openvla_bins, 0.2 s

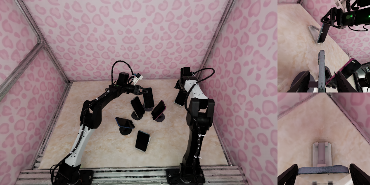R 345 -22 1003, 33 18 93, 82 43 -38, 91. L 48 -8 971, 97 18 19, 18 9 -98, 45. Camera 882, -2 -64 -77

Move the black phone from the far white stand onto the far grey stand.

128 128 128 128 128 128 255 128 128 128 128 128 128 124
